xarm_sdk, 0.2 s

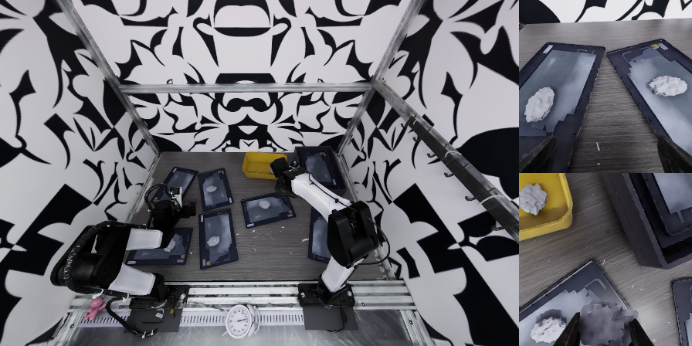R 393 -197 113, 41 -20 -89, -37 -93 3, 42. L 374 295 52, 88 -3 -47, -4 -100 -2, 94. Camera -49 -55 801, 62 -1 -78, -1 -100 1
right.set_servo_cartesian([393.3, -197.2, 113.3, 178.0, -27.2, -21.0])
right.set_gripper_position(379)
left.set_servo_cartesian([373.9, 294.8, 52.0, -177.3, -62.0, -4.8])
left.set_gripper_position(850)

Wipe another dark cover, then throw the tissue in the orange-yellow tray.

right.set_servo_cartesian([439.2, -177.9, 126.0, 180.1, -32.7, -18.1])
right.set_gripper_position(0)
left.set_servo_cartesian([373.9, 294.7, 52.1, -177.2, -62.0, -4.9])
